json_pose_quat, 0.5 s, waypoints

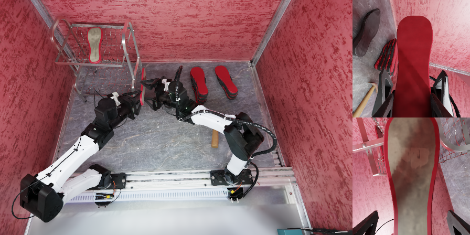R 348 94 257, 47 87 -14, -26 -2 -97, 95. L 310 115 267, 79 -56 -23, 28 0 96, 48. Camera -148 -24 955, 46 -2 -89, -4 -100 1
{"right": {"position": [0.348, 0.094, 0.257], "rotation": [0.649, -0.708, 0.265, -0.089], "gripper": 0.095}, "left": {"position": [0.310, 0.115, 0.267], "rotation": [0.571, 0.667, 0.415, 0.238], "gripper": 0.048}}

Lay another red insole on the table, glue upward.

{"right": {"position": [0.351, 0.095, 0.257], "rotation": [0.649, -0.706, 0.268, -0.090]}, "left": {"position": [0.310, 0.115, 0.266], "rotation": [0.570, 0.668, 0.415, 0.238], "gripper": 0.033}}
